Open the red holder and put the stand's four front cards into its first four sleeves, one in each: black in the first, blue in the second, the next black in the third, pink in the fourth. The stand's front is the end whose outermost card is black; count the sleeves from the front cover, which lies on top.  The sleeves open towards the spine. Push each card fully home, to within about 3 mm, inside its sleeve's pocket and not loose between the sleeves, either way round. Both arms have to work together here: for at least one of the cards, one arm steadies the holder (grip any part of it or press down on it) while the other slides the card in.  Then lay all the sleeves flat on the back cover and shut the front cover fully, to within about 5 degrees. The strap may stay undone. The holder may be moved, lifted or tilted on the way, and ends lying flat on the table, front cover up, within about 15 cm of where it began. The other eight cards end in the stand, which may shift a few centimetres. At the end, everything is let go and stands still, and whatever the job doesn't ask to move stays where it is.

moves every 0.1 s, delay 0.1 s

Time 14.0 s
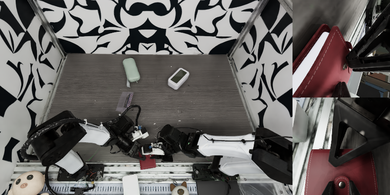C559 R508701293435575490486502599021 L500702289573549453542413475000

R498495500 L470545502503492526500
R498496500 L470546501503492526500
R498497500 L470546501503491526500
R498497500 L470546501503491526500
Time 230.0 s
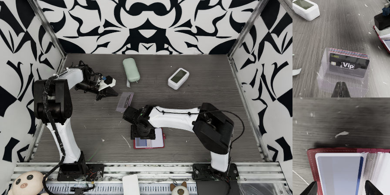C559 R496704315488599497599512505064 L464685366586551498498500400000

R493454536500506509500
R494459538500506509500
R493464539500506510500
R491468539500506510500
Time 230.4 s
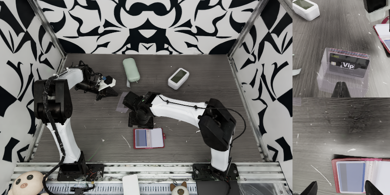C559 R493693326480598500598520497064 L464685366586551498498500400000

R490472540499506511500
R489473540499506511500
R489472541500506511500
R488471540501505511500
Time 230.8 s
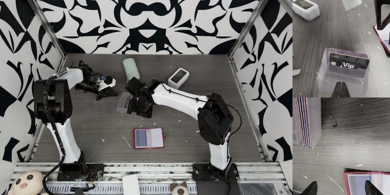C559 R490688340472596503595528489064 L464685366586551498498500400000

R489472537501505511500
R492475529500503509500
R494481524500502508500
R494484521500502507500
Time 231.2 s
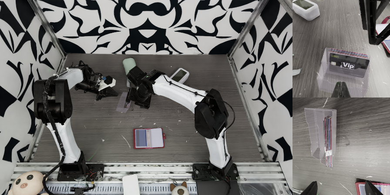C559 R487685351465594506592535483064 L464685366586551498498500400000

R494487519500501506500
R494486518501501506500
R496485517501501506500
R497484515501501506500
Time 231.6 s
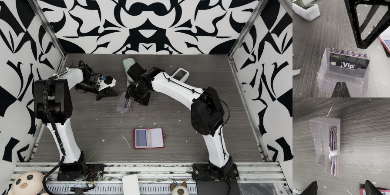C559 R486686355463593505591537481064 L464685366586551498498500400000

R496483516502501506500
R496484515502501506500
R496484515502501506500
R497484513502501505500
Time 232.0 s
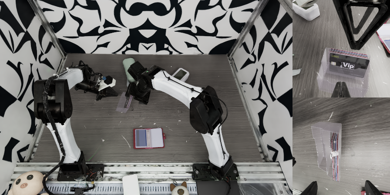C559 R485686357462592505590538480064 L464685366586551498498500400000

R497483512502501505500
R497482510502500505500
R497482508502500505500
R498483508502500505500
